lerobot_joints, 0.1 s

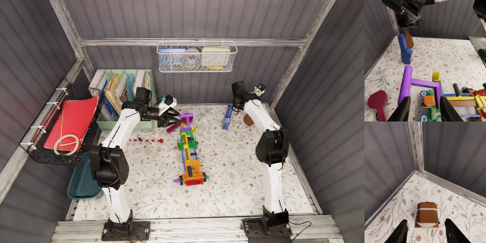R joints 8 135 130 -49 52 49, 573 -358 196, 45 -73 -51, -85 -52 -1, 47. L joints -10 111 104 -51 63 56, 415 79 273, 9 -93 -36, -100 -9 -1, 36. Camera -107 67 894, 63 -1 -78, -2 -100 0
{"right_j1.pos": 8.0, "right_j2.pos": 135.1, "right_j3.pos": 129.5, "right_j4.pos": -48.7, "right_j5.pos": 52.4, "right_j6.pos": 48.5, "right_grip.pos": 53, "left_j1.pos": -9.7, "left_j2.pos": 111.0, "left_j3.pos": 104.4, "left_j4.pos": -51.2, "left_j5.pos": 63.4, "left_j6.pos": 56.2, "left_grip.pos": 41}

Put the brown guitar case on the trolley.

{"right_j1.pos": 7.1, "right_j2.pos": 136.6, "right_j3.pos": 131.3, "right_j4.pos": -47.7, "right_j5.pos": 51.5, "right_j6.pos": 47.2, "right_grip.pos": 53, "left_j1.pos": -9.7, "left_j2.pos": 111.0, "left_j3.pos": 104.4, "left_j4.pos": -51.2, "left_j5.pos": 63.4, "left_j6.pos": 56.2, "left_grip.pos": 42}
